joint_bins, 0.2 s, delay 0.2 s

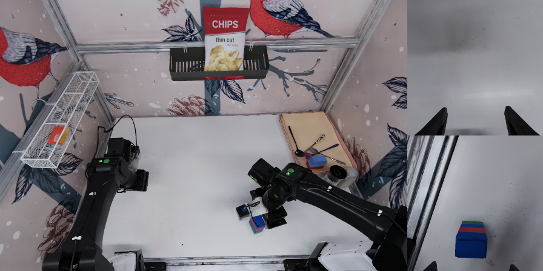R joints 43 78 61 -69 -7 -65, 154 -128 122, -4 16 -99, 95 31 1, 80. L joints 3 71 64 -65 2 7, 258 309 164, 31 -2 -95, -7 -100 -1, 64. Camera -121 61 885, 64 0 -77, -2 -100 -2

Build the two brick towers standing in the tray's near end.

128 128 128 128 128 128 231 128 128 128 128 128 129 185
